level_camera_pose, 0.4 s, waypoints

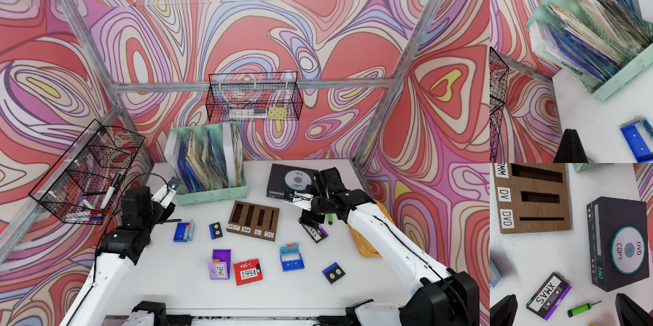R 189 659 416, -28 84 47, 30 -38 87, 89. L -298 574 420, -9 47 88, 73 63 -27, 0. Camera 843, -2 71 70, 100 3 0
R547665354472584547530462587089 L426644355491547588573563473000

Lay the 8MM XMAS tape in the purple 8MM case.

R566685348466575557575485565090
